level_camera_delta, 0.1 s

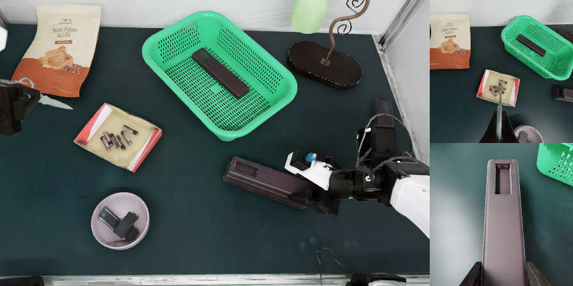R 214 661 245, -61 76 23, 36 0 93, 47. L -266 424 299, 29 66 70, 96 -17 -23, 4. Camera 728, 4 88 47, 100 -5 0

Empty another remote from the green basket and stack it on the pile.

R500500501501500500453 L500500500500500500496
